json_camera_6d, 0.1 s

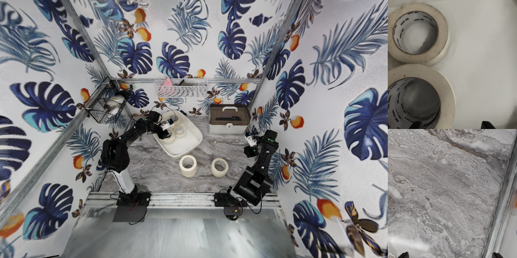R 372 146 823, 0 26 97, 96 -29 7, 64. L -199 38 939, 45 30 84, 52 68 -52, 46. Camera 891, 0 -64 -77
{"right": {"position": [0.372, 0.146, 0.823], "rotation": [-0.297, -0.923, 0.246, 0.955, -0.287, 0.073], "gripper": 0.064}, "left": {"position": [-0.199, 0.038, 0.939], "rotation": [0.727, -0.670, -0.148, 0.518, 0.678, -0.521], "gripper": 0.046}}

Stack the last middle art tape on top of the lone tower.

{"right": {"position": [0.372, 0.146, 0.823], "rotation": [-0.297, -0.923, 0.245, 0.955, -0.287, 0.074], "gripper": 0.065}, "left": {"position": [-0.202, 0.039, 0.950], "rotation": [0.717, -0.683, -0.142, 0.513, 0.654, -0.556], "gripper": 0.047}}
